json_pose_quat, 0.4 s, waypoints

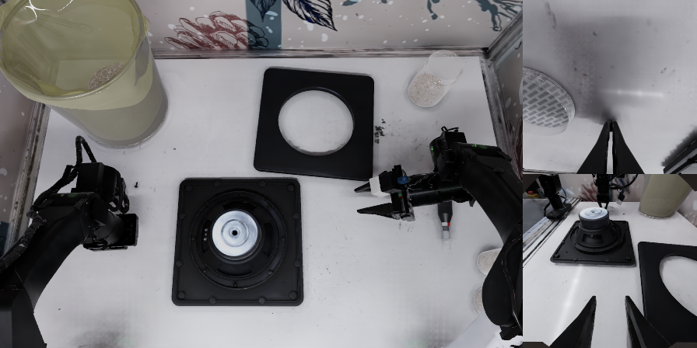R 335 -194 98, -5 88 -48, 100 6 0, 41. L 268 314 15, -5 1 -100, 7 -100 -1, 7. Camera 147 2 848, 31 1 -95, 0 -100 -1
{"right": {"position": [0.335, -0.194, 0.098], "rotation": [0.373, -0.590, -0.625, -0.349], "gripper": 0.041}, "left": {"position": [0.268, 0.314, 0.015], "rotation": [0.007, -0.999, -0.034, 0.027], "gripper": 0.007}}

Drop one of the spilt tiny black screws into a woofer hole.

{"right": {"position": [0.335, -0.193, 0.098], "rotation": [0.374, -0.591, -0.624, -0.349], "gripper": 0.040}, "left": {"position": [0.274, 0.317, 0.027], "rotation": [0.007, -0.880, -0.474, 0.016], "gripper": 0.000}}
